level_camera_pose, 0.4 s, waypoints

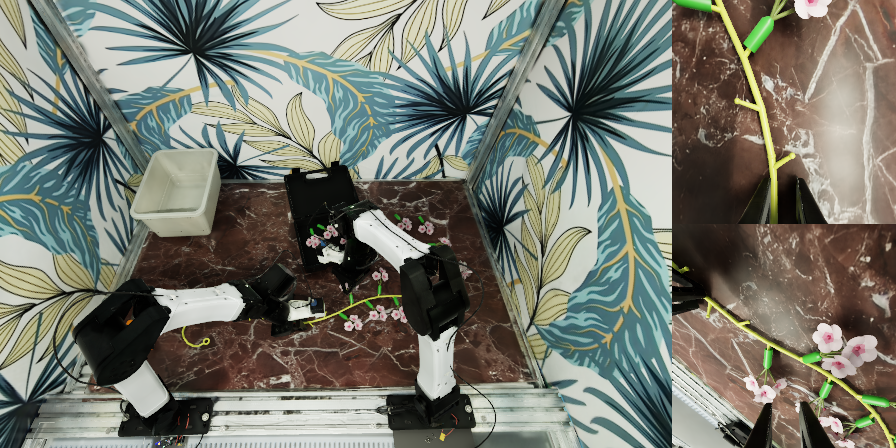R 42 789 377, -10 96 -27, 62 27 74, 20. L -82 865 308, 52 85 2, 5 -1 -100, 19. Camera 880, 1 80 60, 100 -1 0
R510697344490596473562527574020 L479716327552585502505499400019

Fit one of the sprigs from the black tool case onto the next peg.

R515697357498599486545514588020 L481706328555584502505499400021
